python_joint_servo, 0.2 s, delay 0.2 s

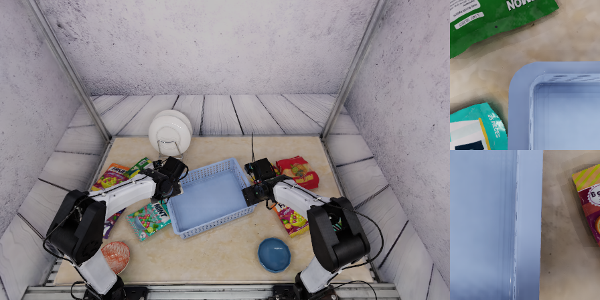R joints 21 93 56 -26 -1 -2, 350 -169 78, 42 17 -89, 39 -92 1, 66. L joints -28 100 65 -37 -22 -47, 362 186 86, 44 20 -88, 38 -93 -2, 66. Camera -134 -54 893, 66 0 -75, -1 -100 -1
right.servo_j([0.370, 1.627, 0.969, -0.447, -0.016, -0.031])
right.gripper.move(0.066)
left.servo_j([-0.489, 1.742, 1.143, -0.647, -0.388, -0.817])
left.gripper.move(0.066)

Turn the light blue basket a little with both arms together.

right.servo_j([0.373, 1.673, 0.968, -0.373, -0.010, -0.031])
right.gripper.move(0.065)
left.servo_j([-0.465, 1.773, 1.105, -0.569, -0.375, -0.784])
left.gripper.move(0.065)
